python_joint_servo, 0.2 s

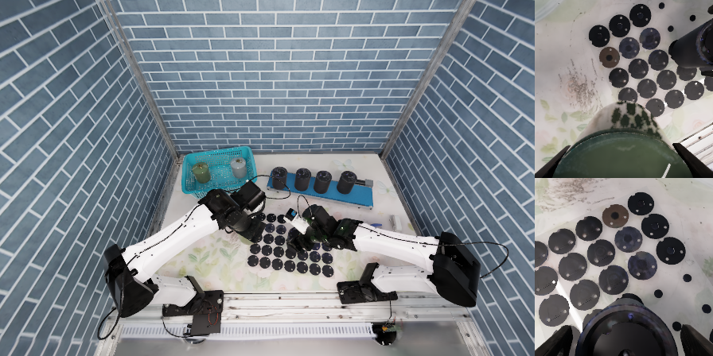R joints 48 67 34 -20 -2 -3, 195 -73 97, 37 48 -80, 79 -61 0, 86. L joints -51 75 73 -70 -4 -15, 185 101 202, 25 -17 -95, -58 -82 0, 78. Camera -154 53 883, 63 -3 -78, -6 -100 -1
right.servo_j([0.845, 1.164, 0.601, -0.345, -0.030, -0.049])
right.gripper.move(0.086)
left.servo_j([-0.887, 1.316, 1.277, -1.218, -0.077, -0.257])
left.gripper.move(0.078)

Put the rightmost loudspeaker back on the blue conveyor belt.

right.servo_j([0.843, 1.166, 0.580, -0.339, -0.031, -0.049])
left.gripper.move(0.066)
